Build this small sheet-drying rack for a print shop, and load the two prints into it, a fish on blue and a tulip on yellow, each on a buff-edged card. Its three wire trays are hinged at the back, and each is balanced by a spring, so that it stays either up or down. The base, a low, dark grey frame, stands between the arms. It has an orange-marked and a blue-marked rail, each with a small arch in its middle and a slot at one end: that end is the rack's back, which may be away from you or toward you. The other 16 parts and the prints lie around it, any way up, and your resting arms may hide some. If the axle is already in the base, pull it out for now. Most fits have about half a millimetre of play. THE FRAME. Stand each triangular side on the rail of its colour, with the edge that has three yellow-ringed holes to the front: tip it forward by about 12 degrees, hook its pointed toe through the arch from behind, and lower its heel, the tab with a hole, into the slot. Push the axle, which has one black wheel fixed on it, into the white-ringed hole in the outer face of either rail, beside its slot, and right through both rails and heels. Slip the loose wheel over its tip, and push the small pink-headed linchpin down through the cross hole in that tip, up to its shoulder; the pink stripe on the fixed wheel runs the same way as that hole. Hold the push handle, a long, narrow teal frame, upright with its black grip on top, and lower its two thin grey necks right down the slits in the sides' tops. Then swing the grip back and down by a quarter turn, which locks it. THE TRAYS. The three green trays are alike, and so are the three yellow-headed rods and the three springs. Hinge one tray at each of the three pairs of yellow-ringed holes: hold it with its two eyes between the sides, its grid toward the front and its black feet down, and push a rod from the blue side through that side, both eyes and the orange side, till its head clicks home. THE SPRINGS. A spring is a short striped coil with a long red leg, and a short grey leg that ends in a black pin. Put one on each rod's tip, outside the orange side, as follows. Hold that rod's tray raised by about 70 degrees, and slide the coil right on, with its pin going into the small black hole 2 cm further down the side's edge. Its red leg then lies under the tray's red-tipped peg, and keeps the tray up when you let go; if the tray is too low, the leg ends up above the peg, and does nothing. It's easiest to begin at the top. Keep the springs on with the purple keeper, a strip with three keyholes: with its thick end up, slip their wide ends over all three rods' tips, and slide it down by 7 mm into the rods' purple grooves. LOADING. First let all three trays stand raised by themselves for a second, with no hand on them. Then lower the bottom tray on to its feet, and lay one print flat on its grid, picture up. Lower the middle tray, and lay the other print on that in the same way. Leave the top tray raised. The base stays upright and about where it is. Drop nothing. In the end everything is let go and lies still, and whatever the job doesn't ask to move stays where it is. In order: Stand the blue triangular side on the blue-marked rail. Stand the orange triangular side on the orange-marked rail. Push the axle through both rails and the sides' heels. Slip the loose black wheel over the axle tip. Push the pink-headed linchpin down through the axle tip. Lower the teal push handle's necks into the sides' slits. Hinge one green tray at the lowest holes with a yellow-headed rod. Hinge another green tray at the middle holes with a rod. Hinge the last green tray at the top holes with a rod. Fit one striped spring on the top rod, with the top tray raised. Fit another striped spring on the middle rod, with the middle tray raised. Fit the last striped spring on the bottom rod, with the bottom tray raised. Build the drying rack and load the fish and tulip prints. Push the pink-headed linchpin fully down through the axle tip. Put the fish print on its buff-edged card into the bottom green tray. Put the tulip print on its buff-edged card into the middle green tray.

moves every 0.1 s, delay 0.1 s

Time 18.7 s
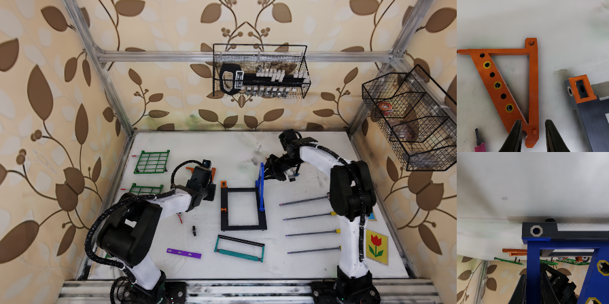C551 R533707387435576498503500400013 L477713378512578562598501480024

R499502501
R499502501
R499502500
R499502500
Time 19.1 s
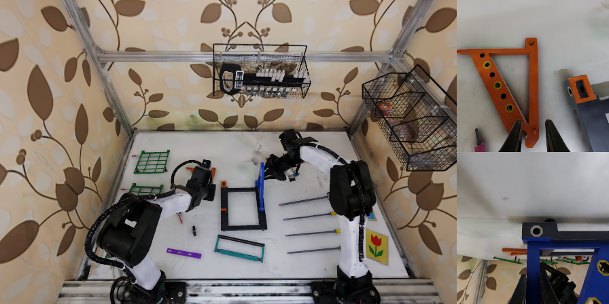C551 R533707387434575497504500400013 L477713378512578562598501480024

R499502500
R499502500
R499502500
R499502500
R500501500500500500514 L504503511503500498500
R500500499500499500509 L507505522506500496500
R501500500501500499507 L508515528505500496500
R503498502503500498500 L509524530504500497500
